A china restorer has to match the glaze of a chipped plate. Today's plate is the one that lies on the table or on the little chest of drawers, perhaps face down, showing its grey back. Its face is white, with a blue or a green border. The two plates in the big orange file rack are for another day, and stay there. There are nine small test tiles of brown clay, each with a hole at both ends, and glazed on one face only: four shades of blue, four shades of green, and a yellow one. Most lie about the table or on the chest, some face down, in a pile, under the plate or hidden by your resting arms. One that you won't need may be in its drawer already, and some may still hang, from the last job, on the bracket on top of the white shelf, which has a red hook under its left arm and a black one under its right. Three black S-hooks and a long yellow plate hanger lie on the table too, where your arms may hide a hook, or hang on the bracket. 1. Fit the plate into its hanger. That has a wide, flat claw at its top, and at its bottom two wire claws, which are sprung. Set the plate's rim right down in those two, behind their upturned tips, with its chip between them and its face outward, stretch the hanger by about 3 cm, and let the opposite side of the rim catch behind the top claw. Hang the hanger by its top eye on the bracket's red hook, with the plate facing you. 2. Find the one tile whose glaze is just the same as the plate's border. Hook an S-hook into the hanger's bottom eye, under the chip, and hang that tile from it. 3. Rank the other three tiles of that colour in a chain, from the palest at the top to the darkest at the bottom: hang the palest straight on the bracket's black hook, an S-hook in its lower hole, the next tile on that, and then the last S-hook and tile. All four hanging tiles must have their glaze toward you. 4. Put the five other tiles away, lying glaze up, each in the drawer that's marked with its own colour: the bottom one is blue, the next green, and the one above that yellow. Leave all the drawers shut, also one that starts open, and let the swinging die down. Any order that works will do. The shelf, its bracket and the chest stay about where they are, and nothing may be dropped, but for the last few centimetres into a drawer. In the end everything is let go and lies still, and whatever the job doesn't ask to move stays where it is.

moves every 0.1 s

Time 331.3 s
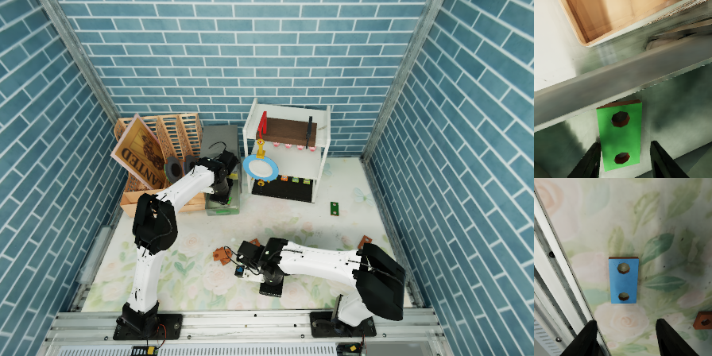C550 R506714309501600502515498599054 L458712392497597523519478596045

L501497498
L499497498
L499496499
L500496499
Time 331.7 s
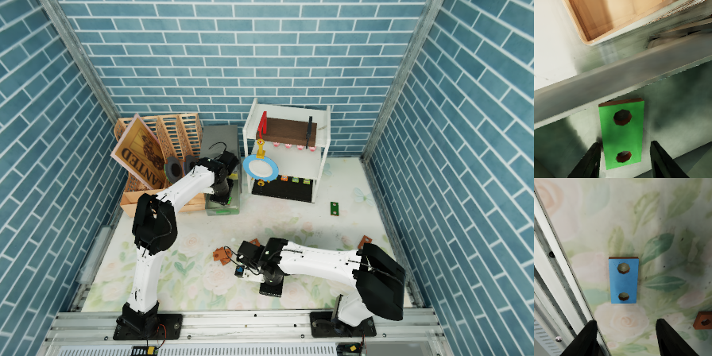C550 R506714309501600502515498599054 L459711391497597522519479596045

L500497500
L500498500
hold
hold
hold
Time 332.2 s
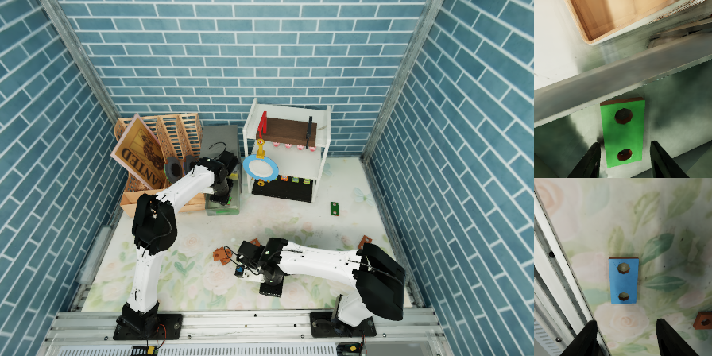C550 R506714309501600502515498599054 L459711391497597522519479596045

L500498501
L500498501
L500498502
L500498502
L500498502
hold
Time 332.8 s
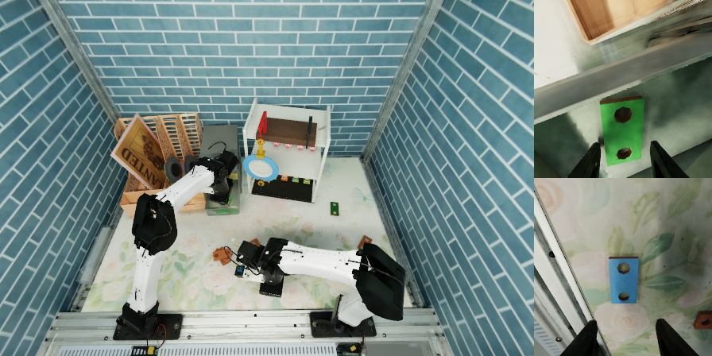C550 R506714309501600502515498599054 L459711391497597522519479596045

hold
hold
R496511501500500502500
R493519502501501503500
R490524503501501504500
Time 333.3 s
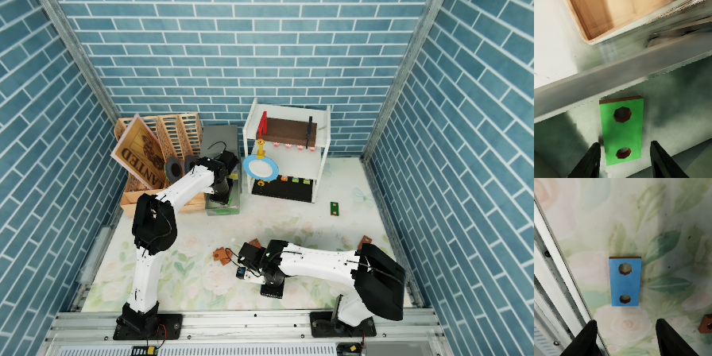C550 R507717308501600502515498599054 L459711391498597522519479596045

R488517504502501504500
R489517504501501503500
R491517503
R494518502
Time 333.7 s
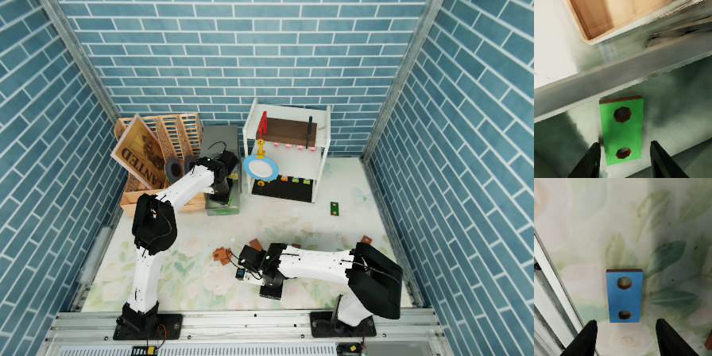C550 R506721309499600503515498599054 L459711391498597522519479596045

R496517502
R495515502
R495512502
R496511501500501500500
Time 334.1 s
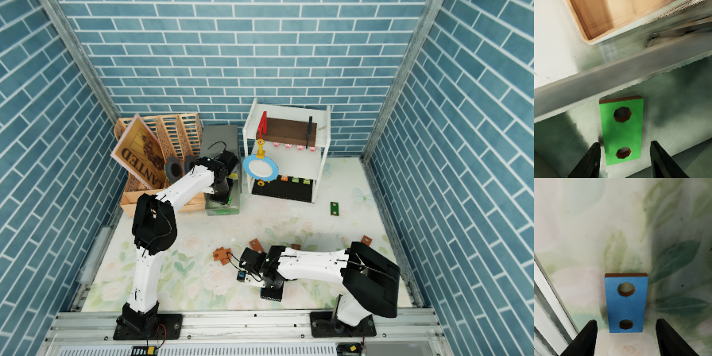C550 R507724308499600502515498599054 L459711391498597522519479596045

R497512501
R499512501499501499500
R499510501
R497507501
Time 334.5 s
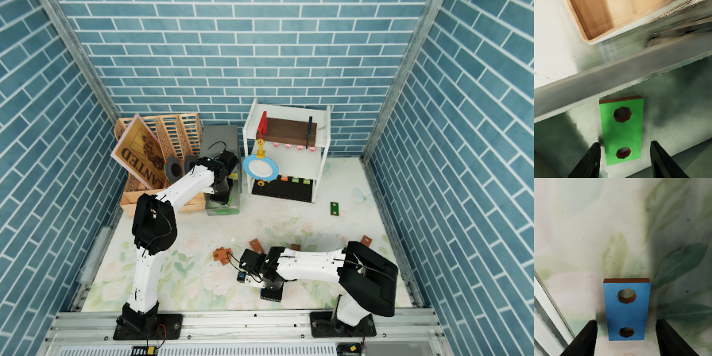C550 R507726308499600502515498599054 L459711391498597522519479596045

R497506501
R497506501
R498505501
R498503500
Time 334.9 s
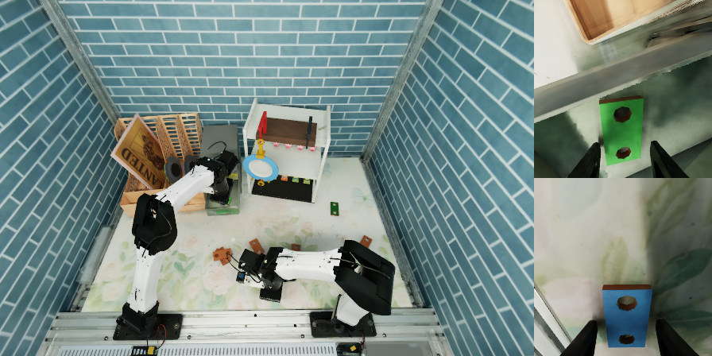C550 R506727308499600502515498599054 L459711391498597522519479596045

R499501500500501500495
R500500500500501499495
R501500500500501499490
R500500500500500499490
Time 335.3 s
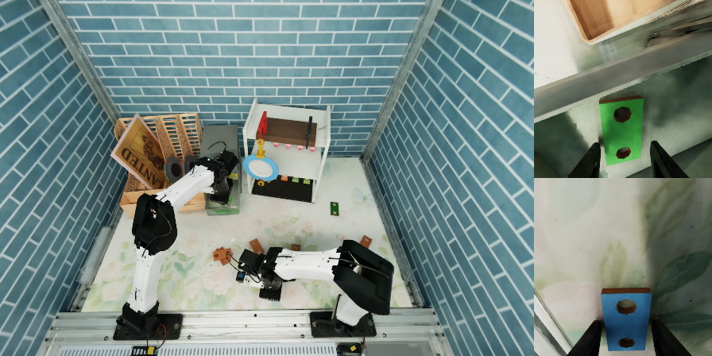C550 R506728308499600502516498599044 L459711391498597522519479596045

R500499500500500500490
R500499500500500500490
R500499500500500500490
R500499500500500500490
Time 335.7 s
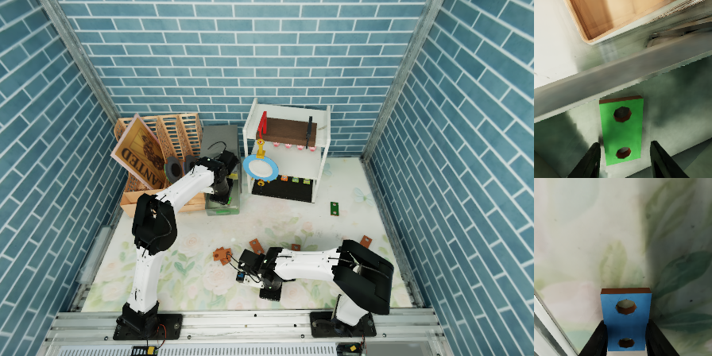C550 R506728308499600502516498599034 L459711391498597522519479596045

R500499500500500500490
R500499500500500500495
R500499500500500500495
R500499500500500500495
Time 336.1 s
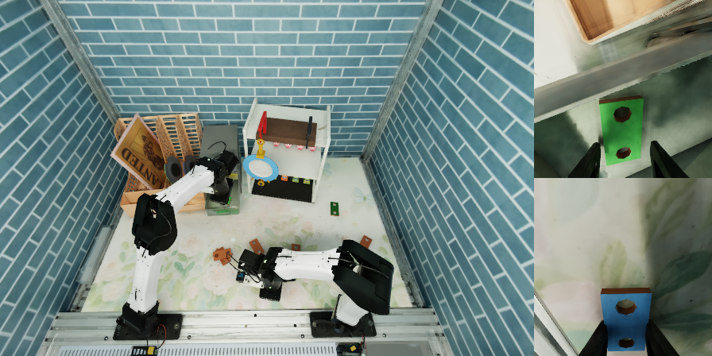C550 R506728308499600502516498599034 L459711391498597522519479596045

R500499500500500500505
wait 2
R502482505501501499500 L499490497499500501500
R503466509 L497481495498500501500
R495460527510511507500 L496473494
R489462545520521514500 L495473492497499502500
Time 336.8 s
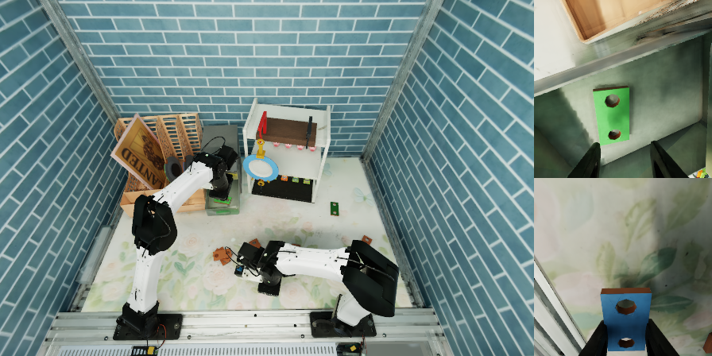C550 R505719312497600505522496598034 L459704392499597524519476595045

R490472554525527517500 L496474493497500502500
R488477560527530519500 L497474496498500502500
R487480563528531520500 L496488495497500502500
R488480565529532521500 L496505493494500503500
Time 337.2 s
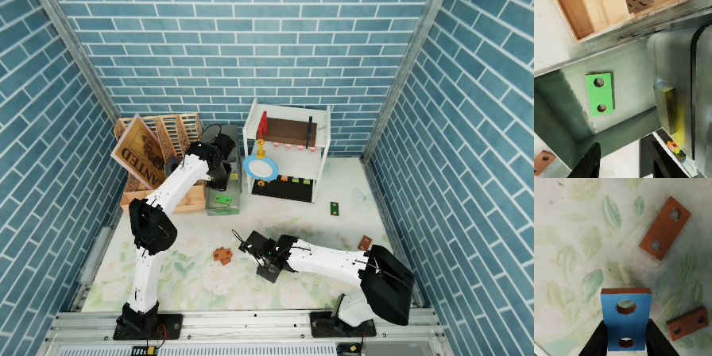C550 R503714325488596526545482587034 L460691394501596529518471594045

R487478566530532522500 L495519491492499504500
R487475567532533523500 L496519494493499504500
R487471567533533524500 L498518497494500503500
R488470568533534525500 L498518498495500503500
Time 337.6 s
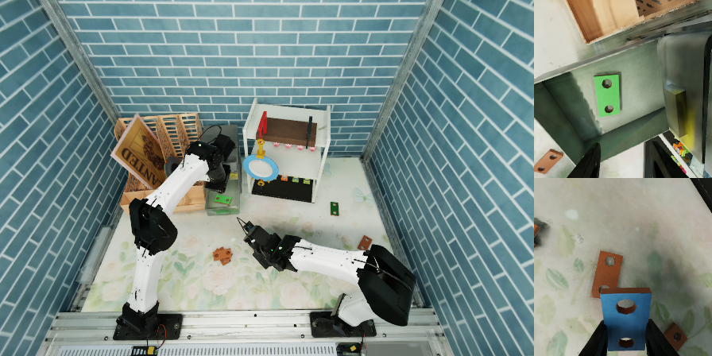C550 R500710341484583553572473564034 L459691392500596526519474595045

R490472567532534524500 L499517499496500503500
R492474566532535524500 L499513499497500502500
R493472565532535524500 L498508499
R494469564533535525500 L498505499
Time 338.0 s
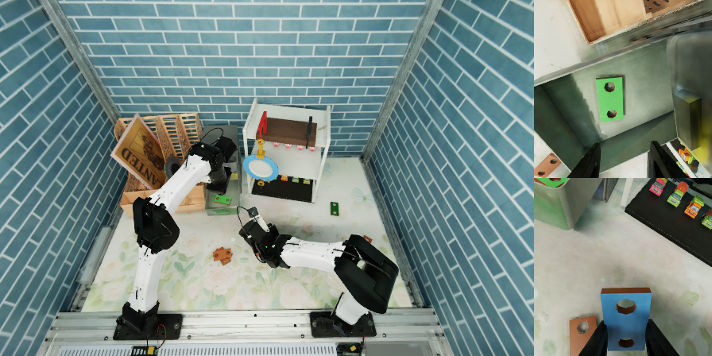C550 R498709359493563577592475529034 L459695392498597524519477596045

R494464564534534525500 L499503498
R493459564535534526500 L499503499
R494462558531531523500
R495468551528527521500
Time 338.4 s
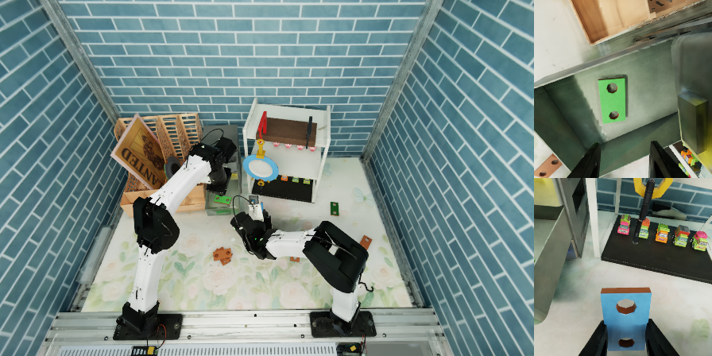C550 R494705376508542590599487498034 L459696391498597523519478596045

R500474533521519515500
R503479519515513511500
R504481509510509508500
R503483507508507507500
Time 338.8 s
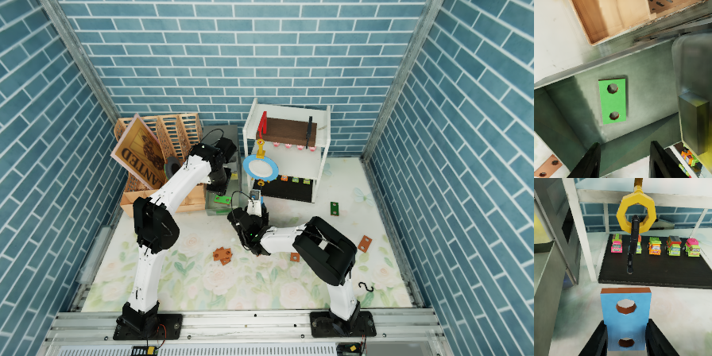C550 R493702381514534593599495487034 L459696391497597523519478596045

R502485507507505506500
R503488506507504504500
R502489505506504504500
R501493504504503503500
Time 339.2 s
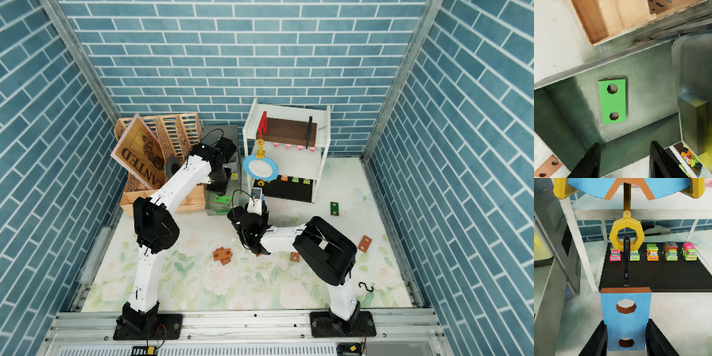C550 R494699382516530594599500483034 L459696391497597523519478596045

R501497502
hold
hold
R499502500
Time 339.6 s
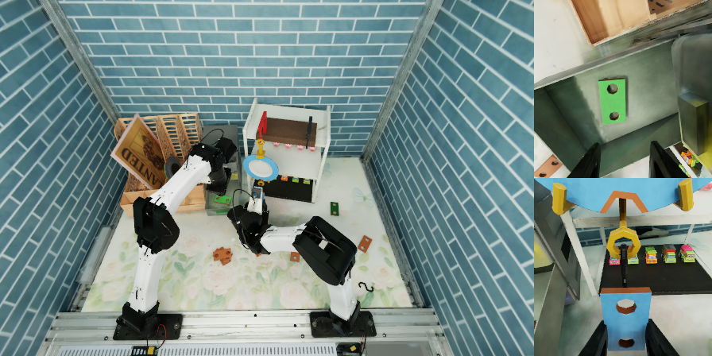C550 R494698383517529594598501482034 L459696391497597523519478596045

R499502500
hold
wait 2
R501503505499500498500
R502505511
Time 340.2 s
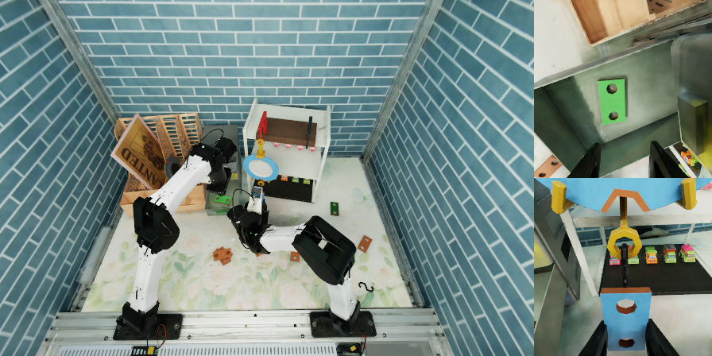C550 R494699383518529594598501481034 L459696391497597523519478596045

R501505510
R500504505
R497501504499497498500
R496500507500497499500
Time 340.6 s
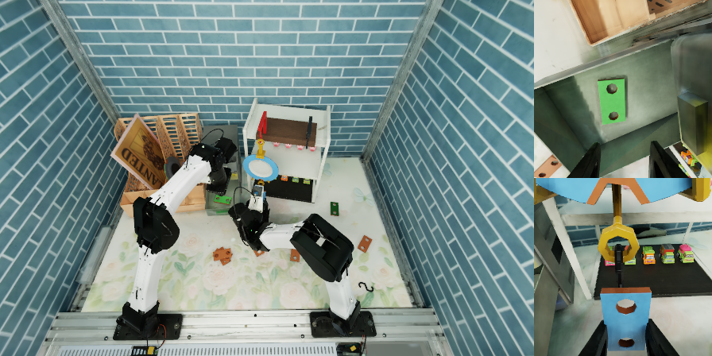C550 R495700385519529594598500480034 L459696391497597523519478596045

R497501510
R498502511
R498502511
R497501511500497499500
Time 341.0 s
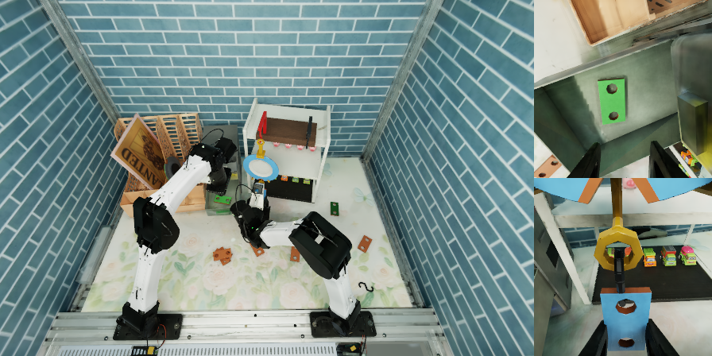C550 R496701389520529594598500480034 L459696391497597523519478596045

R497501511
R498501510
R497501508
R497500505
